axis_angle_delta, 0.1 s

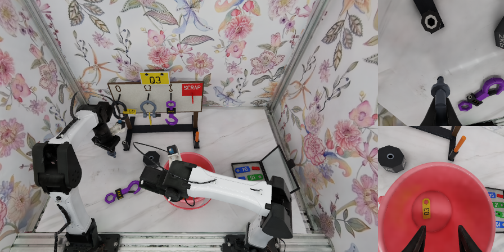R 189 -41 221, 62 -10 -77, 16 -95 26, 41. L 359 293 122, -1 1 -100, -41 -91 0, 11. Camera -130 -55 880, 64 0 -77, 0 -100 1

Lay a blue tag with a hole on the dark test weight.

right position: 0.5 -3.8 1.5; rotation: -0.08 0.39 0.92 8.7; gripper: 4.0
left position: 0.0 0.0 0.0; gripper: 0.6
